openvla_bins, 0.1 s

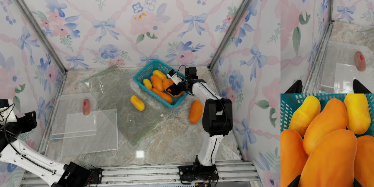R 201 -39 1011, -51 3 86, 72 -54 45, 60. L -500 97 658, -22 -38 90, 96 -24 14, 74. Camera 918, -1 -55 -84

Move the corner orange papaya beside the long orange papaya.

128 131 133 128 128 128 153 128 128 128 128 128 128 205
